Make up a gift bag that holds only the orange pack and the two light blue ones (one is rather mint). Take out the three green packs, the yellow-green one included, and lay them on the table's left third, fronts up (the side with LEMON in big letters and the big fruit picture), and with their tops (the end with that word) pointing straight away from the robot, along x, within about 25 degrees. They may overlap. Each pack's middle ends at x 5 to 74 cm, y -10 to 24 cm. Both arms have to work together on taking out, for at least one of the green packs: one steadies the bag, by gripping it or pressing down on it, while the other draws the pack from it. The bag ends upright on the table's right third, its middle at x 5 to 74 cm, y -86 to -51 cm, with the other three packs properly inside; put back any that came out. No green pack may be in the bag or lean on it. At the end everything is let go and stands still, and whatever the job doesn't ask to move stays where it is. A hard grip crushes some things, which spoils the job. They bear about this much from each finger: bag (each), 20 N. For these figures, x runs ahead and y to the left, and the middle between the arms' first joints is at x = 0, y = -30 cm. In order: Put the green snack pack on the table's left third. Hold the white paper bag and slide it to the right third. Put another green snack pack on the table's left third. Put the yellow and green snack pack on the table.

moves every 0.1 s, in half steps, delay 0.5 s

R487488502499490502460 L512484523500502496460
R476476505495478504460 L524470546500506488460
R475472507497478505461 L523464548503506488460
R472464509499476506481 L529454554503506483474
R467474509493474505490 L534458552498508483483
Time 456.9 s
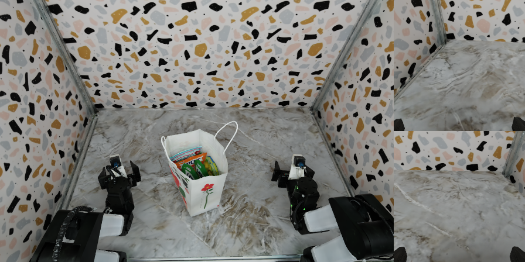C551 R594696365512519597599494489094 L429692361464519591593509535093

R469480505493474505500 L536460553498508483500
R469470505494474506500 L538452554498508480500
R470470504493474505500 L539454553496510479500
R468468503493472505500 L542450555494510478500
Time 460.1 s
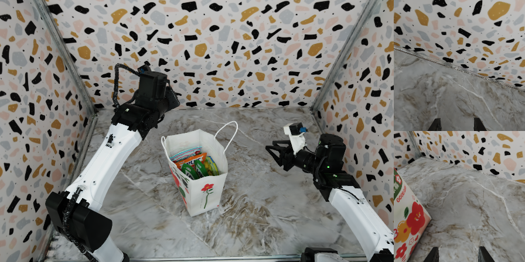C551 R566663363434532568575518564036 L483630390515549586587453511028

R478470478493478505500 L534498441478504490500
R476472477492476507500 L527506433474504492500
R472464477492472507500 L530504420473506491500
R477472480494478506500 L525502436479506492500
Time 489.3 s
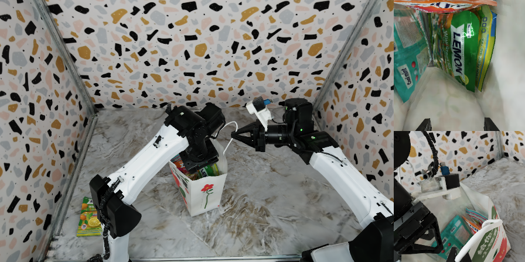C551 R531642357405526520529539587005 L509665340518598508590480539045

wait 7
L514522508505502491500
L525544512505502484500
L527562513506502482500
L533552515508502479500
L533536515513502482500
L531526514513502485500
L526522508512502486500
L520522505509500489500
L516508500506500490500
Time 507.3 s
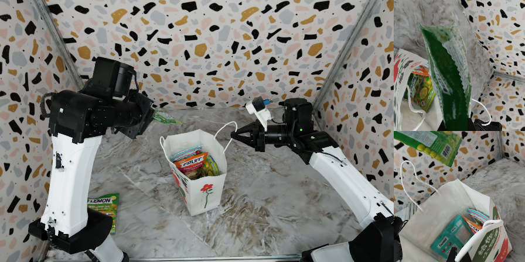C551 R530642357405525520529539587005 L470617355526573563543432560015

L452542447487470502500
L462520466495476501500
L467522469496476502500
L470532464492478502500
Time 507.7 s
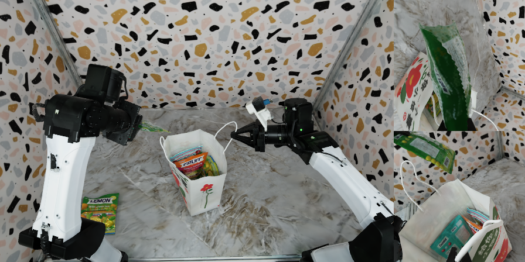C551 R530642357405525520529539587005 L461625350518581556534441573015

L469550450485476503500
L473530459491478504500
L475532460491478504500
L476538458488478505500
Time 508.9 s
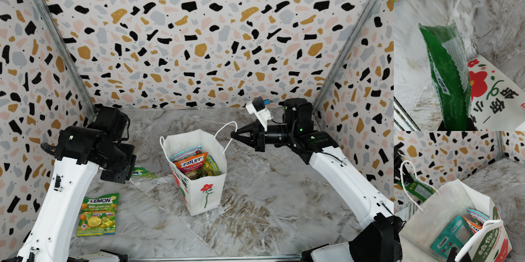C551 R530642357405525520529539587005 L455654331510595528516471594015

L482552451473484510500
L483558446466482510500
L483556449465482512500
L486546453468484511500
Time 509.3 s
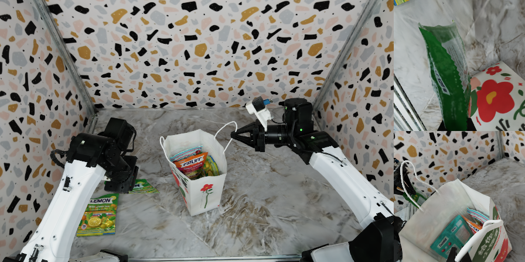C551 R530642357405525520529539587005 L455664326507598516511483598015

L487542462464486509500
L488534472465490508500
L489532475464492509500
L487522474470492508500
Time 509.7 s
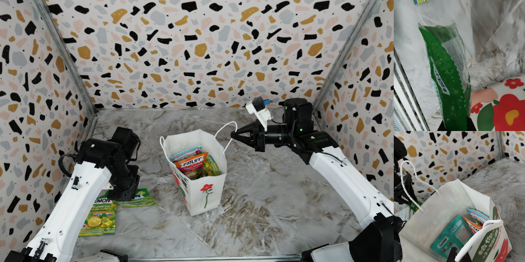C551 R530642357405525520529539587005 L454673321505600504506496600015

L485512475474494508500
L483506474475494507500
L483508474474496508500
L484506472474498508500
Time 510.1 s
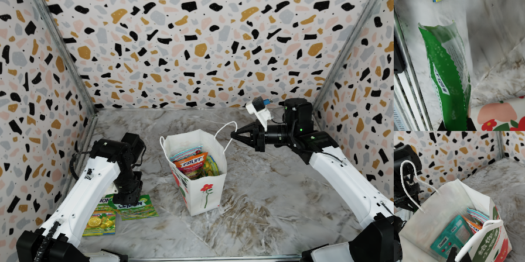C551 R530642357405525520529539587005 L455683319503599487503513599015

L484506472475498507500
L485504470474498506500
L483500469475498507500
L484494468480500507500
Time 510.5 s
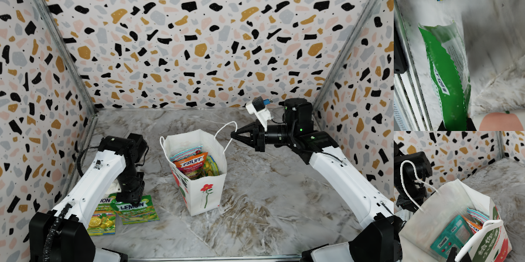C551 R530642357405525520529539587005 L454686320502598481501519598015

L485486466483500506500
L483484465484500507500
L483484465484500507500
L483484465483498509500
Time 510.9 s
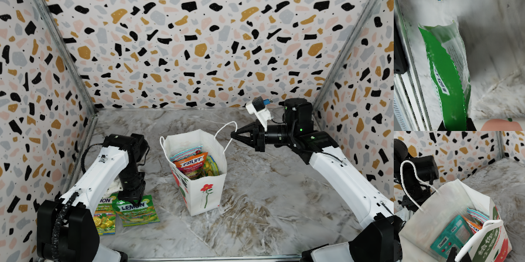C551 R530642357405525520529539587005 L454690321503596474500526596015

L483484465484498507500
L487484467484500507500
L488486472487500506500
L490488481493500505500
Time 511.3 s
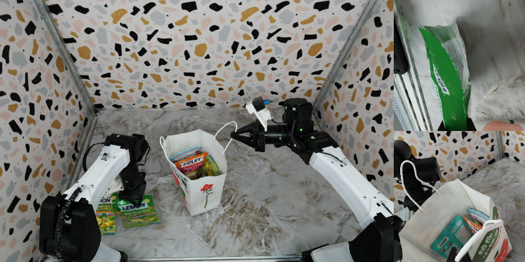C551 R530642357405525520529539587005 L455690321503596473501527596015

L492490486495500504500
L495492488
L495492488
L497492489
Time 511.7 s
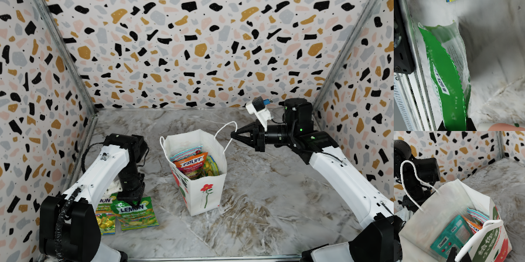C551 R530642357405525520529539587005 L454689319502595469500531595015

L498492487
L498492487
L498494487
L498494487495500501500
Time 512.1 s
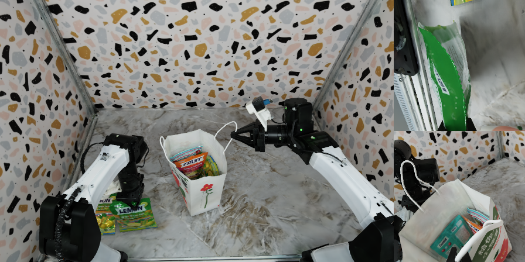C551 R530642357405525520529539587005 L453689318501595468500532595015

L498496487493500500500
L498496487493500500500
L499496486493500500500
L499496486493500500500
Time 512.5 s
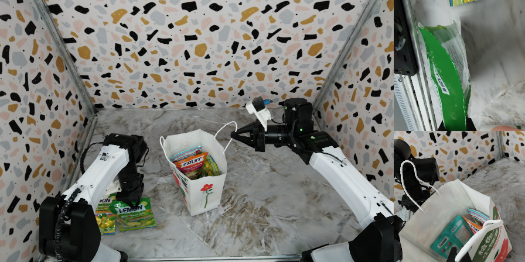C551 R530642357405525520529539587005 L453689319501595469500531595015

L499496486493500500500
L499496486493500500500
L497496485493500500500
L499496486493500500500
L498510503483500502500
L496526519474500501500
L496538535469500501500
L496544539469502501500
L500544537471502497500
L499544534471502497500
L499554522471502497500
L500562516474504497500
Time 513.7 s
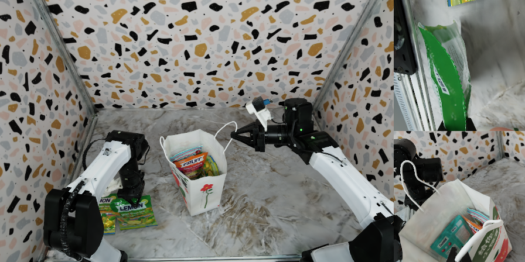C551 R530642357405525520529539587005 L453691322500593464499536593015

L499566509476504498500
L500560507483504497500
L501562510489502496500
L500560507490502497509
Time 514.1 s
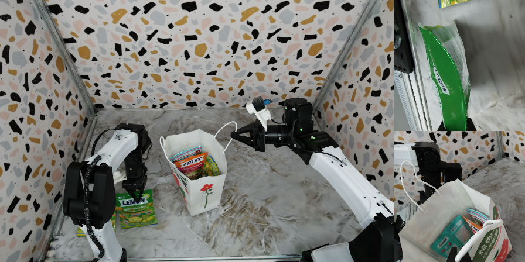C551 R530642357405525520529539587005 L452696329500586449497551586015

L501562505488502497500
L501562505488502497500
L501560505490502497509
L500558507492502498500
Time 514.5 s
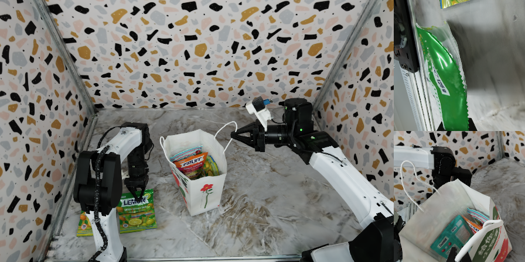C551 R530642357405525520529539587005 L452700329500580441498559580015

L500556507492502498500
L499550509
L499544509499502497509
L499538509
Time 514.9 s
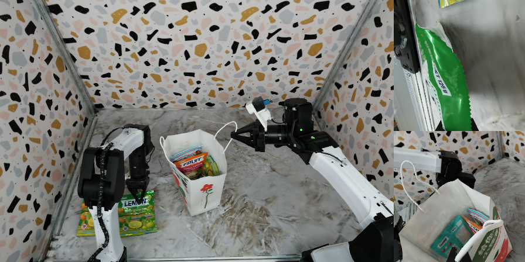C551 R530642357405525520529539587005 L452703328500576435498565576018

L499538509
L499538509
L499536509
L499538509
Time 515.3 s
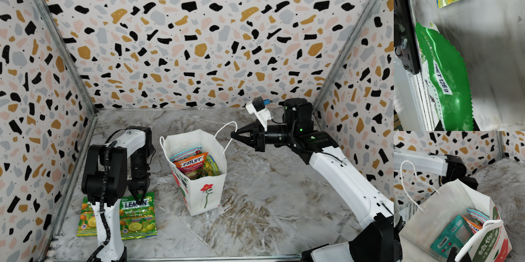C551 R530642357405525520529539587005 L452706328500573432498568573020

L499536509
L499540513502502497526
L500544516501502498526
L498538527501502498515
L497522533501502498500
L496492539512502500500
L493468540519502499500
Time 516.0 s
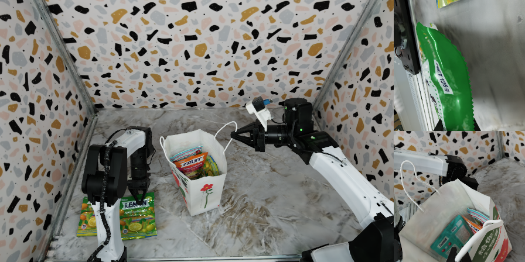C551 R530642357405525520529539587005 L453707329500575434499566575031

L494442531526508499500
L495418529537514496500
L497402526542520495500
L499398525543524493500
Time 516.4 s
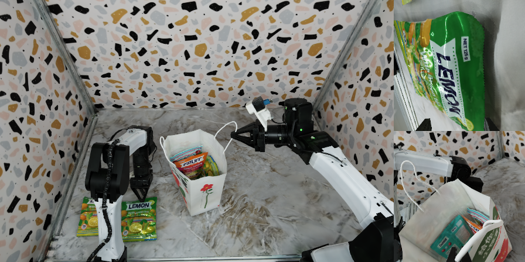C551 R530642357405525520529539587005 L453711337501580440499560580045

L500402523541526494500
L502406520540530495500
L505406515539530497500
L505402515540530498500
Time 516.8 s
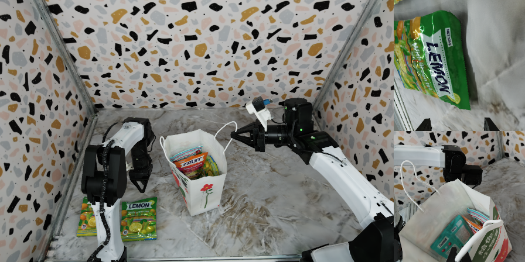C551 R530642357405525520529539587005 L453701344501590457502543590045

L508398514541530496500
L510396515543530497500
L514396512543530497500
L516394512545530498500
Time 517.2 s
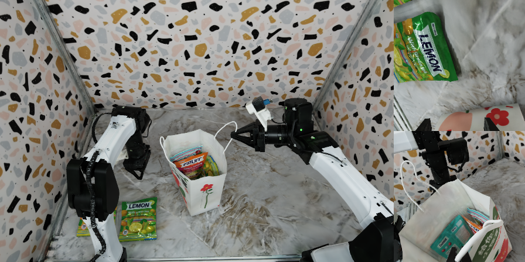C551 R530642357405525520529539587005 L454687349502598479512521597045

L520392509546530497500
L523392509548530498500
L528390504548532498500
L532386505549532499500
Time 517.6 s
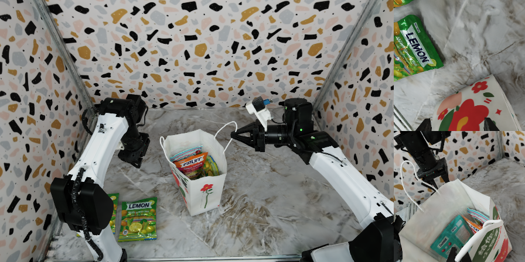C551 R530642357405525520529539587005 L456668352504600505525494597045

L536384502550532497500
L539386497550532497500
L545388489549534496500
L555388485549534496500
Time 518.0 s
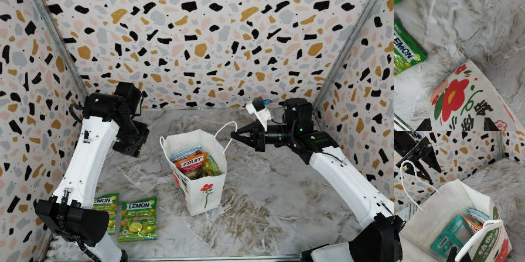C551 R530642357405525520529539587005 L459650352509596527536472589045

L573396482546538497500
L587406477543542497500
L593442482531540499500
L591474490520534502500
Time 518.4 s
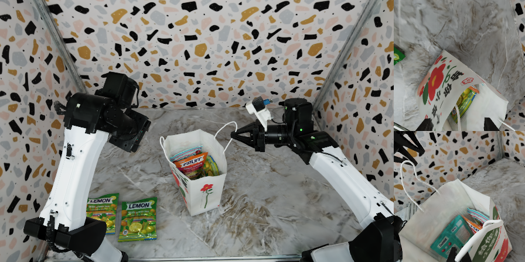C551 R530642357405525520529539587005 L465633349518587546546451574045

L591500502512530507500
L567502516510522506500
L566512522509520505500
L569520524507520504500
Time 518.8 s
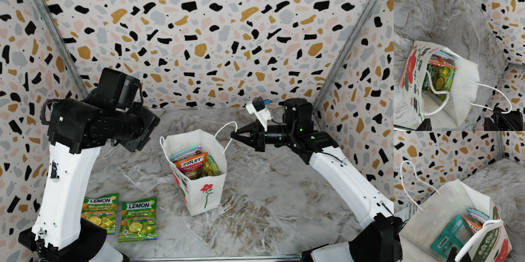C551 R530642357405525520529539587005 L478618342533575557557436552045

L583532520504524505500
L575524527506520501500
L576530537504520500500
L580534537504520498500
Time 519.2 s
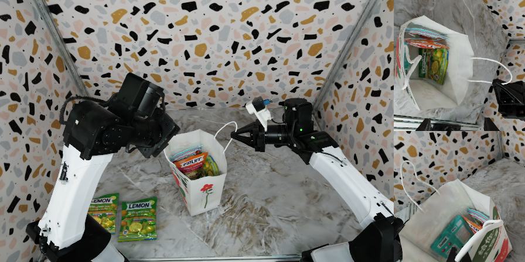C551 R530642357405525520529539587005 L489620339537578551566439545045

L588540535502524497500
L595550536499526497500
L596554542499526495500
L591544543502524492500
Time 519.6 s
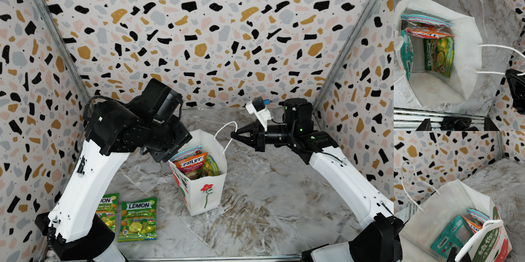C551 R530642357405525520529539587005 L495627337536583542573447543045

L585550545503522490500
L581556547504522489500
L576544549507520483500
L579540560512518479500
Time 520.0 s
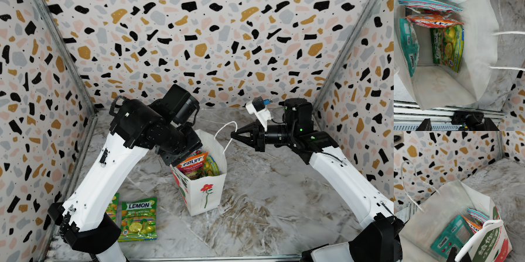C551 R530642357405525520529539587005 L501638336532590529580458542045

L578536566517516475500
L577536567519514476500
L573522570522512474500
L570512571525510473500
